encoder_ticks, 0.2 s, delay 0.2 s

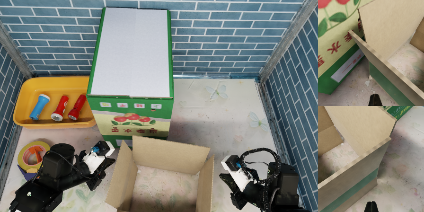R joints -3 38 50 -61 -32 -33, 185 -224 238, 57 51 -65, 67 -74 0, 0. L joints -23 53 45 -28 26 18, 239 119 231, 48 -69 -54, -82 -58 1, 0. Camera -5 5 963, 52 -5 -85, -2 -100 4
2010,2485,2619,1350,1679,1677,0,1783,2655,2560,1726,2348,2247,0

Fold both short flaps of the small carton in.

2140,2488,2605,1425,1809,1807,0,1726,2669,2579,1760,2290,2210,0
